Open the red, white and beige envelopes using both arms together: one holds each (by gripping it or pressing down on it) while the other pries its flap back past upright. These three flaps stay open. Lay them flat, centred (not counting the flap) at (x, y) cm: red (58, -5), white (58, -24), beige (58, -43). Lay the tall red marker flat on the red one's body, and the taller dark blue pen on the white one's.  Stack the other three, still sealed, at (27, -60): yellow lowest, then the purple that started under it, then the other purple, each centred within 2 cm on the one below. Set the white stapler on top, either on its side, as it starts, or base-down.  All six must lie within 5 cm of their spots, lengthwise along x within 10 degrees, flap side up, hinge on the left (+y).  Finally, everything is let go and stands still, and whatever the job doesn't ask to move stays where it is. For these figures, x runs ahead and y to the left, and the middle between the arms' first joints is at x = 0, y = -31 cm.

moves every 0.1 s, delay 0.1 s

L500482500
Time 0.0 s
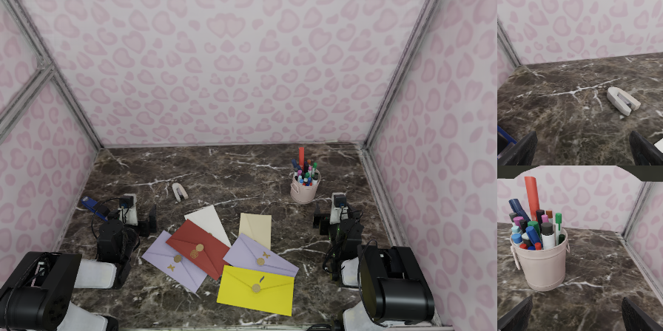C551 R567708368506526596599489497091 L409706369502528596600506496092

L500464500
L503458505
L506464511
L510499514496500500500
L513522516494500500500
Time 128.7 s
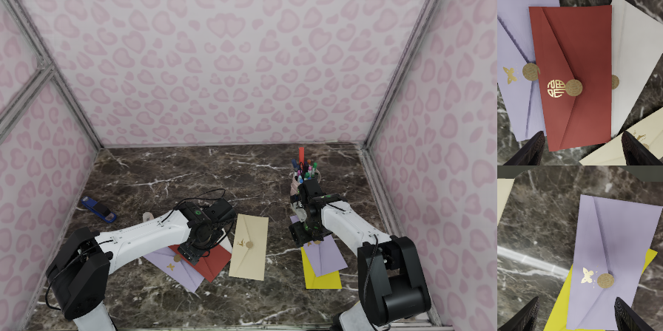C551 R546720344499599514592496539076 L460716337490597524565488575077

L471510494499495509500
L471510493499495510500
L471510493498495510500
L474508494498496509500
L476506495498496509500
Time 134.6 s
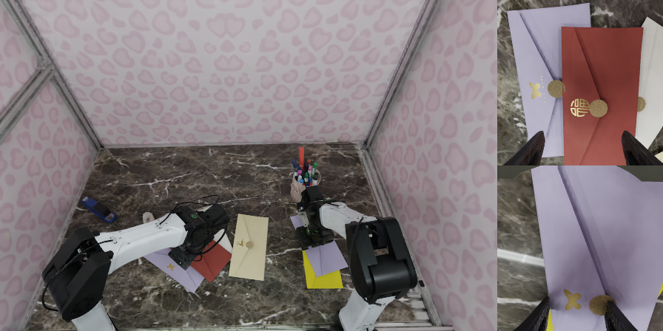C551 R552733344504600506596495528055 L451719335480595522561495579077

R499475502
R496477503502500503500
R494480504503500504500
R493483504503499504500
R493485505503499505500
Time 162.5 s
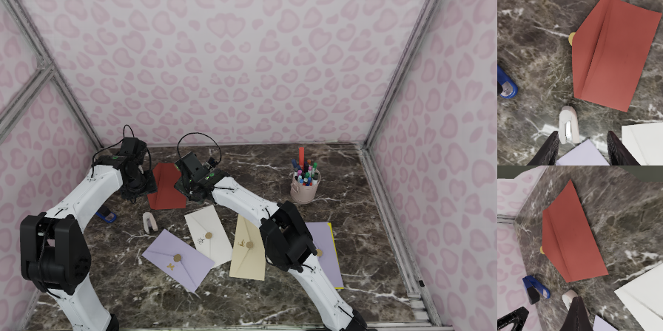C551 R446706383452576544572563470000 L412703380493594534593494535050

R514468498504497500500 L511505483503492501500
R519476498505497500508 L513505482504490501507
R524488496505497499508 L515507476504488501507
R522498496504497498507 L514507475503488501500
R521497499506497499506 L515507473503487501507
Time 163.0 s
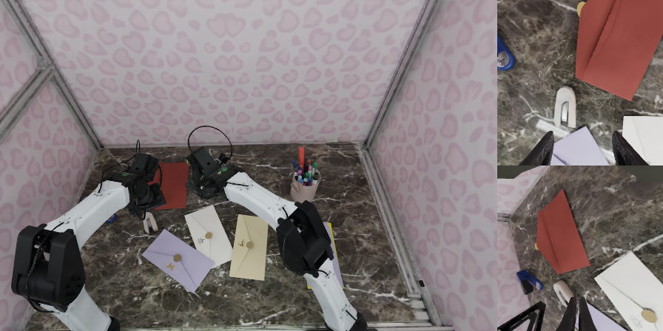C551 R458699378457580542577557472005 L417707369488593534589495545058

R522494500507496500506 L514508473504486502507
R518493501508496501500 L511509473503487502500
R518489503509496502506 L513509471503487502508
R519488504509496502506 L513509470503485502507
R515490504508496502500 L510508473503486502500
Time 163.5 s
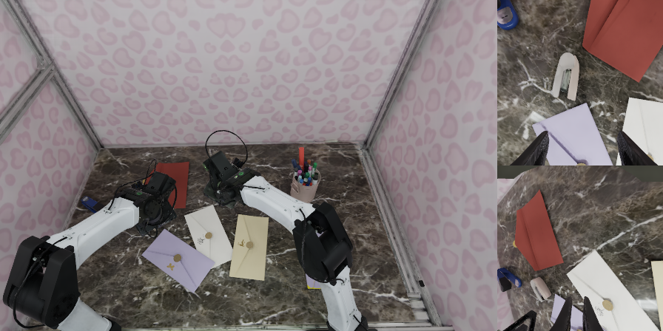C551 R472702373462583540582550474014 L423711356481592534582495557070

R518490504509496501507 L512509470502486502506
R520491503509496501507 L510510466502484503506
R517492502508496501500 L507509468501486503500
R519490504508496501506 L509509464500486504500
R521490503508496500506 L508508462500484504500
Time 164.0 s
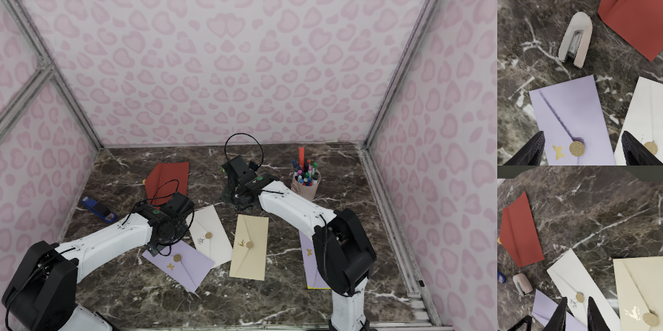C551 R486701369465585540586546478022 L431716345477591535573493568077

R518492503508496500500 L505507466500486504500
R521492502508496499507 L505508461499485505500
R523493501508495499507 L505507459499484505500
R519494502507496499500 L502505464499486506500
R522495502507496499506 L496505473497490507500
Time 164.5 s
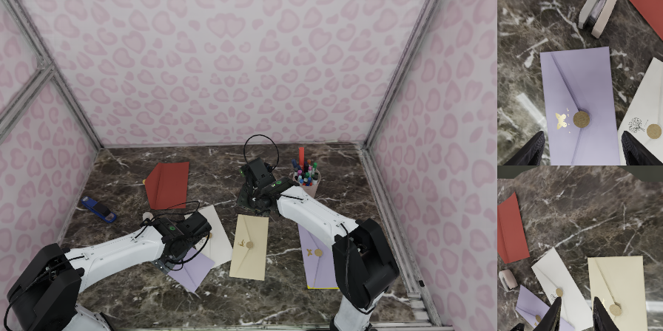C551 R499701365469586541589541482032 L439717333473590534562489578077

R524496501506495498506 L488505484496493508500
R520498501505496498500 L486505490496495508500
R523497501506496498507 L488504491496498508500
R525498499506495497507 L489504492496499508500
R521500500505495498500 L489504492495500508500
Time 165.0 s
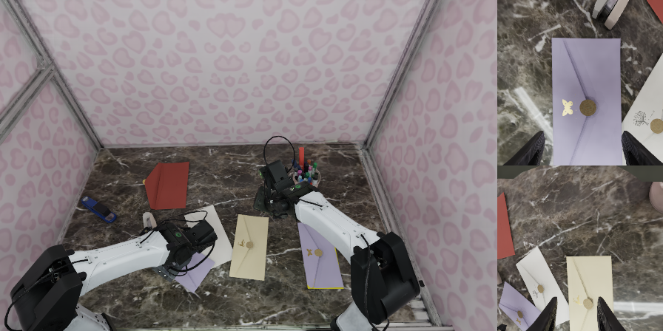C551 R511700362472586542592537485042 L439718329471590533556488582077

R524498501506496497506 L490503493496501507500
R526499500506495497506 L494501496497501504500
R522500500505495497500 L497500498
R524499500505495497506
R526500500506494496506
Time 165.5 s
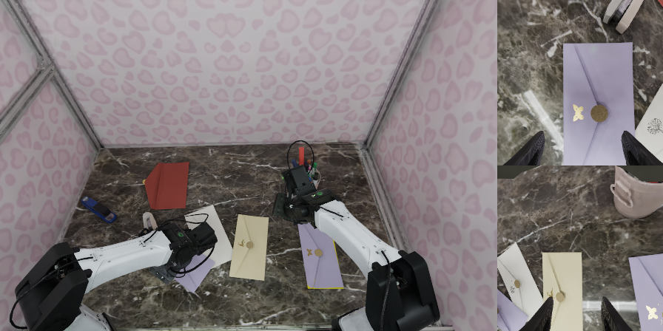C551 R525700358477587543595530488050 L437718327465589530556494583077

R522502500505495497500
R525501500505495496507
R526501500505494496507
R522501501505495497500
R525502500505495496506
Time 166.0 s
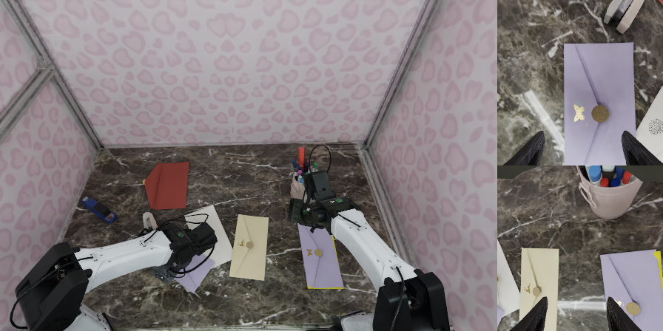C551 R539701354482588543597524492060 L437718327465589529556495583077

R527502500505494496506
R522502501505494497500
R526502500505494496507
R527502500505493496507
R522502501505493497500
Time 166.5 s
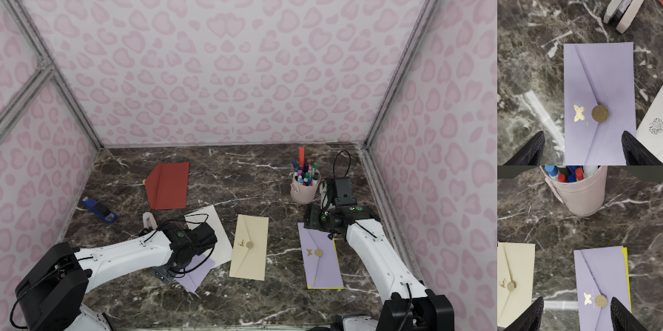C551 R552702349486589544598518495069 L437718327465589529556495582077

R526500501505494496500
R527498500505492495500
R523497502505493496500
R527496501505493496500
R528496500504492495500
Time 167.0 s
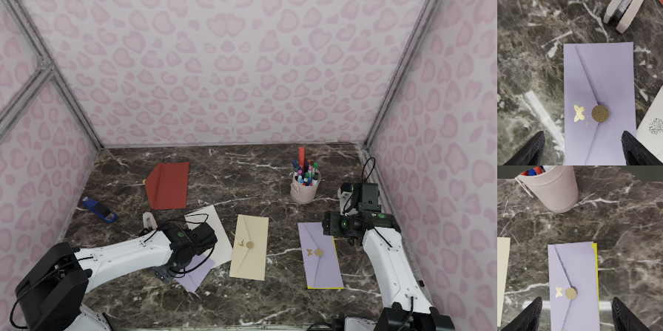C551 R565702345491589545599512497071 L437718327465589529556495582077

R523496501504493496500
R525495501505493496500
R524493503506492496500
R526492504506493496500
R516492508506494497500
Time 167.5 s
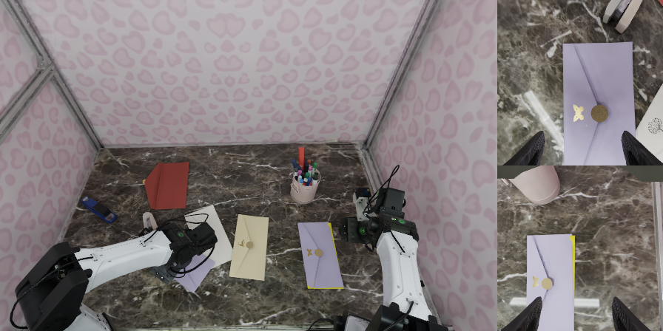C551 R577702340494590544600506500071 L437718327465589530556495582077

R512491510506493497500
R512490512507494497500
R516489512507495497500
R515489513507496497500
R512489514507496498500
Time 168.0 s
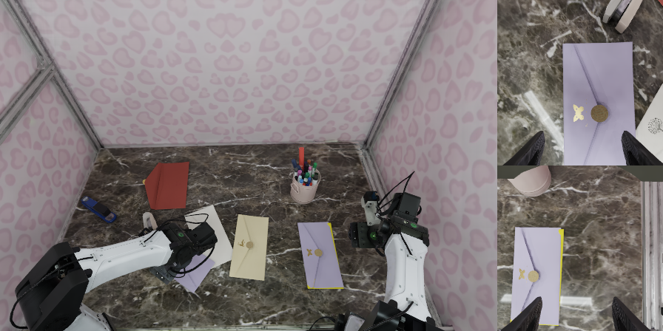C551 R582702338495590544600503504071 L437718327465589530556495582077

R511491514506496498500
R511491514506497499500
R511492514506497499500
R510492515506497499500
R508494515505498499500
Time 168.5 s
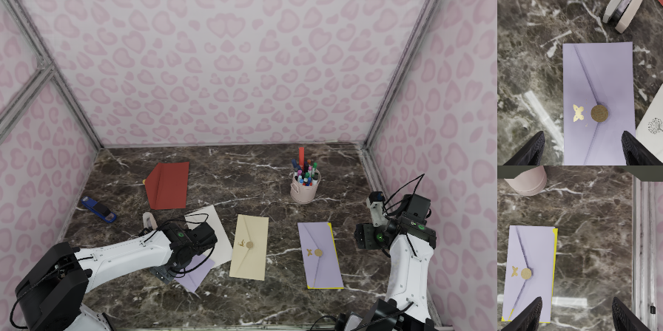C551 R586701337497589545600500506071 L437718327465589530556495582077

R505494516505498500500
R505494516505498500500
R505494516505499500500
R505494516505499500500
R504495515505499500500
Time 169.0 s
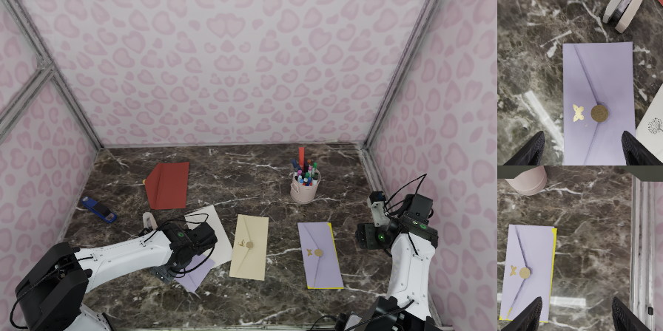C551 R587700337496589545600500508071 L437718327465589530556495582077

R503495512505499500500
R502496508503500500500
R502497504
R501499501
hold
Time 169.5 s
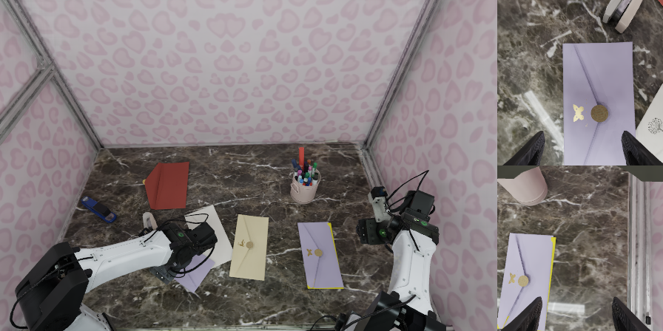C551 R588699341496587549600500509071 L437718327465589530556495582077

hold
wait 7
L498512502
L496522504
L495528504
L496524507
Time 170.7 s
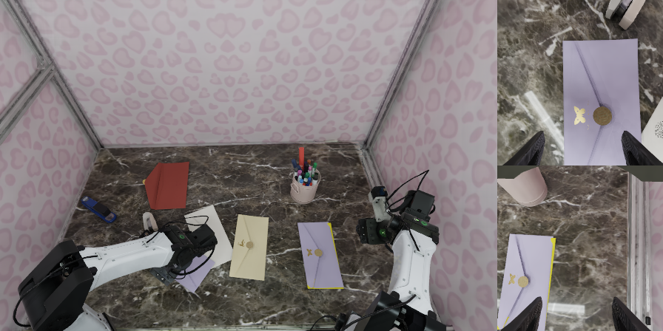C551 R588699341496587549600500508071 L436723327464589529557496582077

L500519508
L502515507
L501513505
L500511504
L500509503
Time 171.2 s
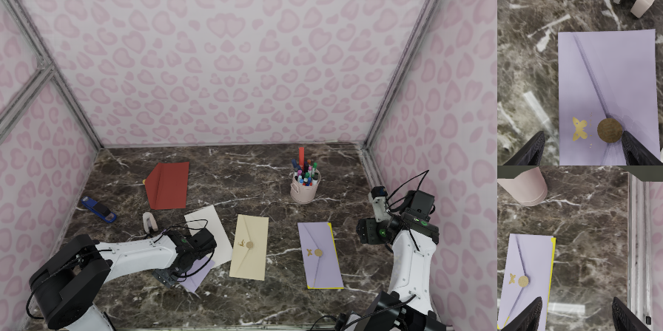C551 R588699341496587549600500508071 L436730328465589529557496582077

L499508503
L498509502
L497509501
L497507500
L497505501
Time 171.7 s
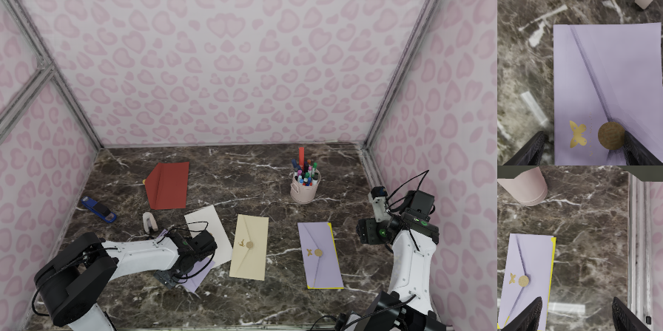C551 R588699341496587549600500508071 L436733328465589530557495582077

L497504501
L497504501
L497504501
L498504501
L498504500
L498504501
L498504501
L498504501
L498504500
L497504500
L498504501
L498504501
L498503500
L499502500
L499503500500500501495
L499503500500500501495
L499503500500500501495
L498503499499499500495
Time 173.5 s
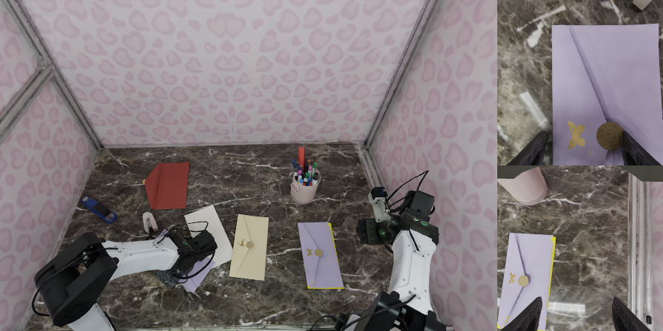C551 R588699341496587549600500508071 L436733328466589530557494582072

L498503499499499500495
L499503498499499500495
L499503498499499500495
L499503498499499500495
L499502498499500500495
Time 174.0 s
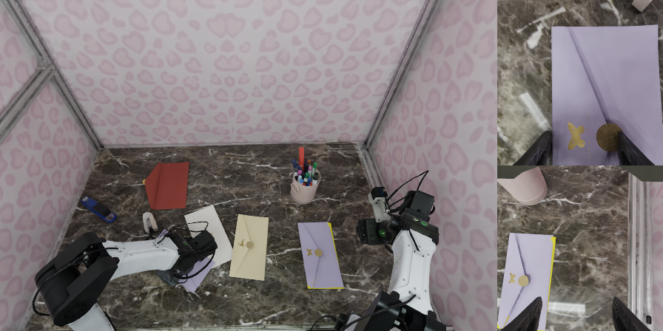C551 R588699341496587549600500508071 L436733329465588531557494582064

L499502498499500500495
L500502498499500500495
L500502498499500500495
L500502498499500500495
L500502498499500499495
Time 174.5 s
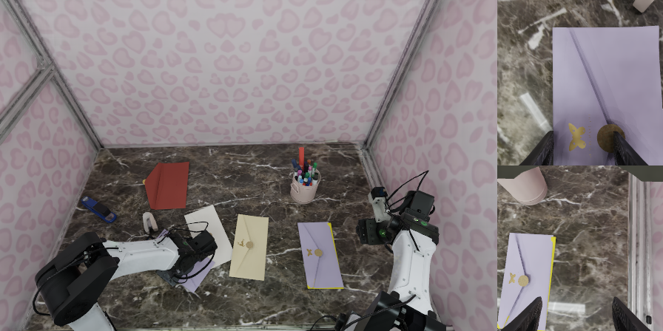C551 R588699341496587549600500508071 L435733328465588531557494582057

L500502499499500499495
L501502499499500499495
L501502499499500499495
L501493499499500499508
L501485499
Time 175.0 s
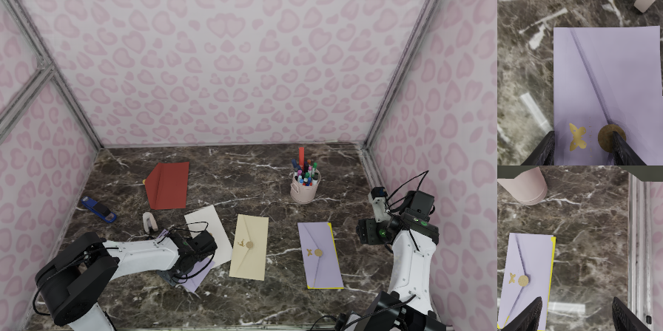C551 R588699341496587549600500508071 L435733328464588530557494582056

L501476499
L501468500
L501469502
L501474504
L500481503
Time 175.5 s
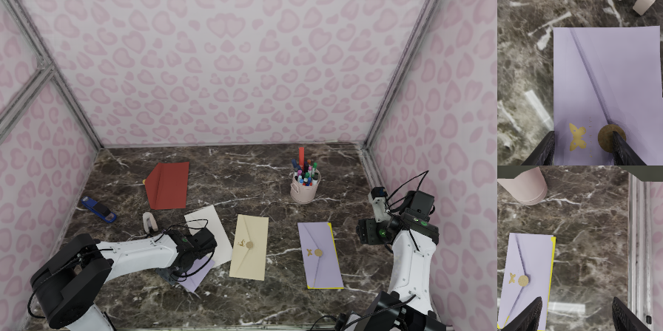C551 R588699341496587549600500508071 L436729327465589527556497583056

L500483504
L501483505504500500500
L502483506504500499500
L502485506504500499500
L501490505503501500500
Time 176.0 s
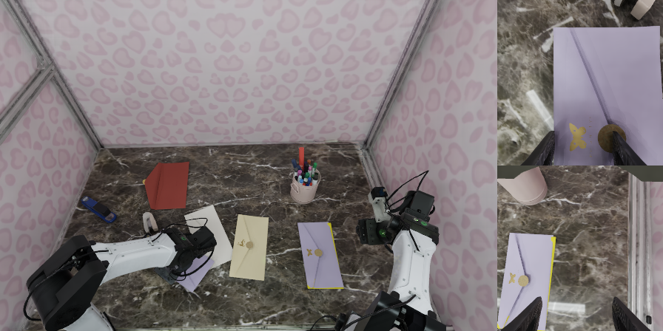C551 R588699341496587549600500508071 L436727327465590527556497583056

L499495503
L498499502
hold
hold
hold
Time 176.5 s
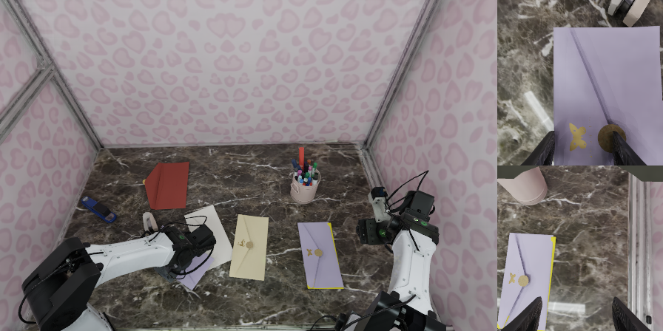C551 R588699341496587549600500508071 L436725328465589529556495582056

hold
hold
L515495502501504498500
L529490503502508497500
L537487503502510497500
L541493501500512498500
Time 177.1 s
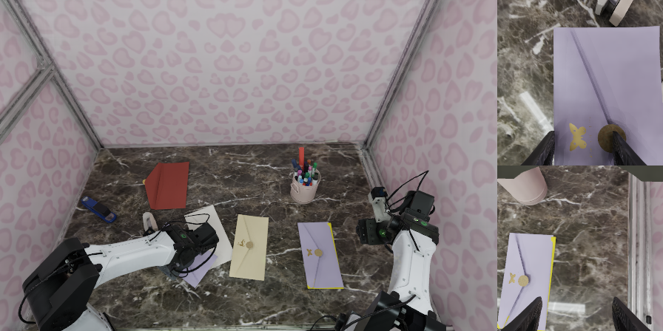C551 R588699341496587549600500508071 L440722330469589533559491580056

L540501499499511499500
L541507498498512500500
L529507497498508500500
L531506499499509499500
L536506500500509498500
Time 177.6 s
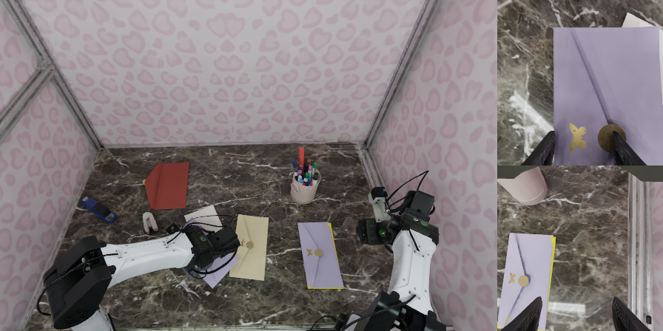C551 R588699341496587549600500508071 L456720331476589539570488571056

L545507501500511498500
L536507500500509498500
L535507500500509498500
L537507501500510497500
L547507502500512497500
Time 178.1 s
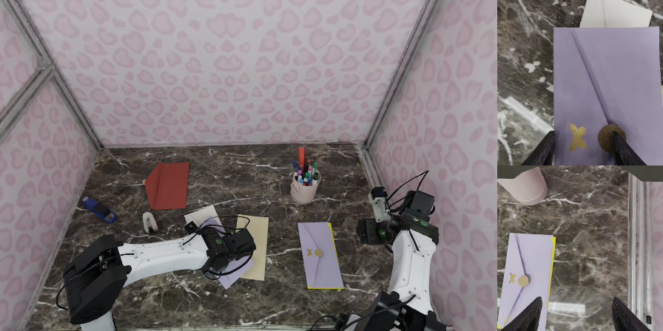C551 R588699341496587549600500508071 L468720333483589542577485562056

L537508500500510497500
L538508499500510497500
L539508500500510497500
L549508501500512497500
L538509499499510497500
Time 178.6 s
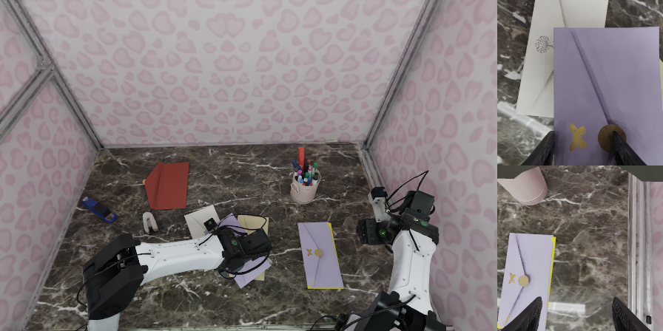C551 R588699341496587549600500508071 L483720335491588546583481552056

L538509498499510497500
L540509498499511497500
L550509499499512497500
L538511496498510498500
L538511496498511498500
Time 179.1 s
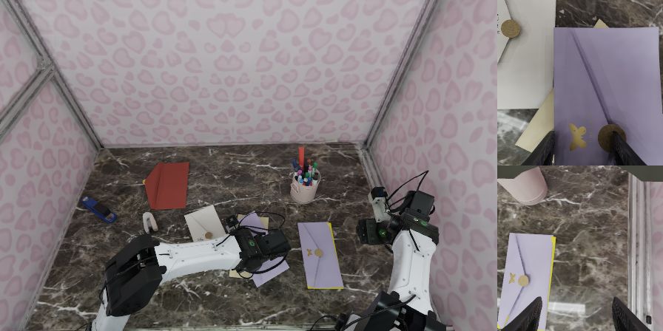C551 R588699340496587549600500508071 L498720336499587549588478541056

L539511496498511498500
L549511497499513497500
L538512494498511497500
L538513494498511497500
L542511496499512497500
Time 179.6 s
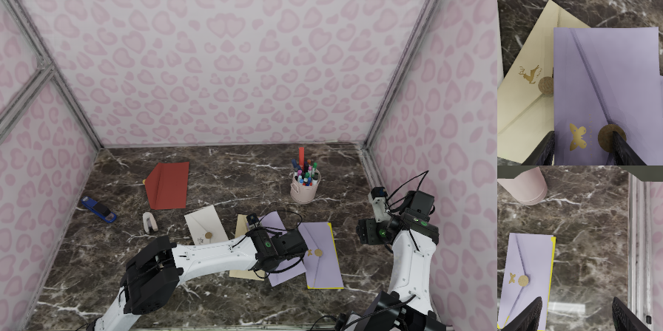C551 R588699340496587549600500508071 L510720338506587550592475531056

L552510498499513496500
L540512495499511497500
L538514493498512498500
L540515494498512498500
L550513497499514497500
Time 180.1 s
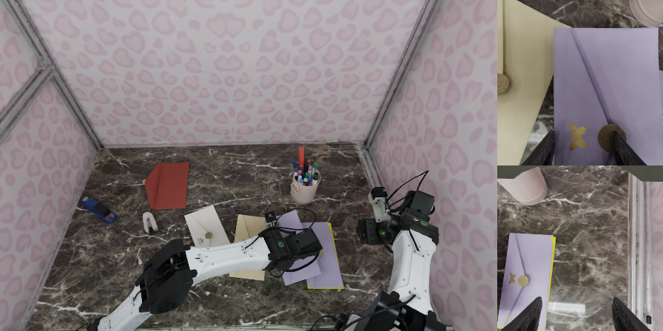C551 R588699340496587549600500508071 L525720339516585550594471519056

L539515494498511498500
L532521492498511499500
L527524492498511500500
L529525495498511499500
L528524495498510498500
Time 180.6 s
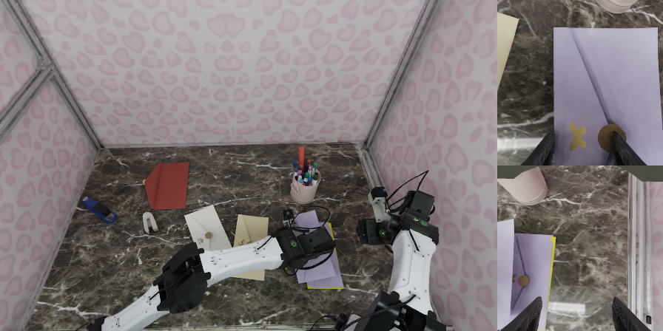C551 R588699340496587549600500508071 L537722341523584549595469509056

L526521494498509498500
L523518494498507497500
L522515494498506497500
L516518493498505498500
L513521492498504498500
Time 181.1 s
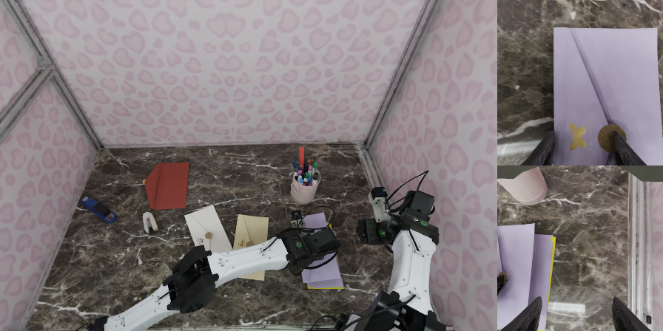C551 R588699340496587549600500508071 L543725342527584548595468502056

L510523492497504499500
L510524492497503499500
L509525491497503499500
L509524492498503498514
L509521492498503498514
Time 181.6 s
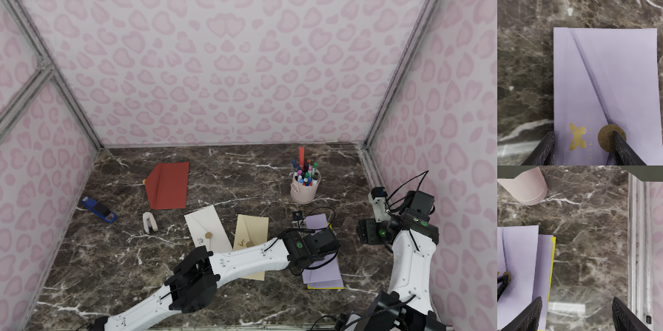C551 R588699340496587549600500508071 L543726342527584547595468502056

L509518492498503498508
L511512493498503497500
L511512493498503497500
L510513492498503498500
L508513493498502498500
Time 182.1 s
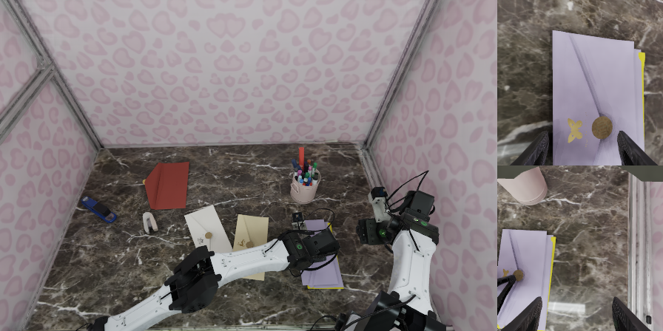C551 R588699340496587549600500508071 L544728342528584547595468501069

L505513494
L502511496
L500506498
L499503499
L499503499
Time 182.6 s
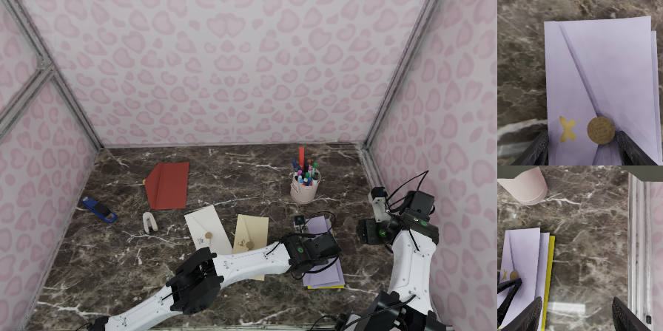C551 R588699340496587549600500508071 L546731340530584545594466500069

L499503499
L499503499
L499503499
L499503499
L499503499
L499503499
L499503499
L499503500
L499503500
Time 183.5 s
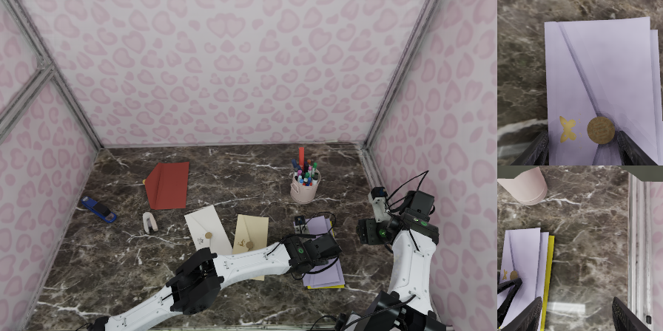C551 R588699340496587549600500508071 L546731340530584546594466500069

L499502500
R490494502502493496500 L501488501500500498500
R479487504504486492500 L503474502501500496500
R474491505505482489500 L494463503500499497500
R473499504505481489500 L485451504500497498500
R478509503503484490500 L477441505499496499500
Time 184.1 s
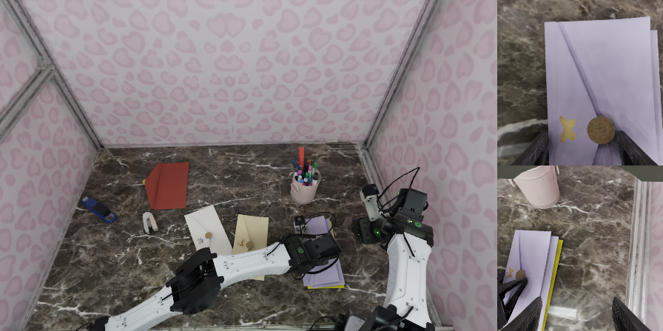C551 R583696342496585552598493520071 L545731340530584545594467500069

R482510505503485490495 L471430506500495499500
R483507508505485490495 L469423510501494498500
R490502508505489492495 L474434512502494497500
R489502508505489492500 L472438514502494498500
R492501507505492493500 L474451511502494499500
